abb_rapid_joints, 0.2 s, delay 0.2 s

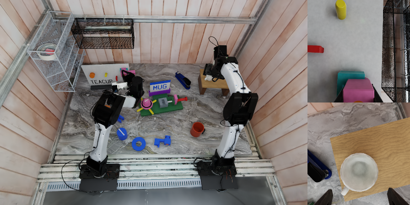R joints -1 118 112 -54 8 14, 510 -342 179, 48 -15 -86, -31 -95 0, 76. L joints -26 127 72 53 -58 -94, 540 200 158, 84 53 -1, -1 3 100, 30. Camera -180 50 950, 54 -3 -84, -3 -100 2
T_ROB_R: MoveAbsJ [-1.4,117.6,112.3,-54.4,8.1,13.9], vmax, fine, tool0;
T_ROB_R: g_MoveTo 75.8;
T_ROB_L: MoveAbsJ [-25.7,126.9,71.7,53.1,-58.4,-94.2], vmax, fine, tool0;
T_ROB_L: g_MoveTo 30.0;

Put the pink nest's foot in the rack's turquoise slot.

T_ROB_R: g_MoveTo 76.6;
T_ROB_L: MoveAbsJ [-25.5,127.0,70.3,53.4,-56.2,-91.2], vmax, fine, tool0;
T_ROB_L: g_MoveTo 0.0;
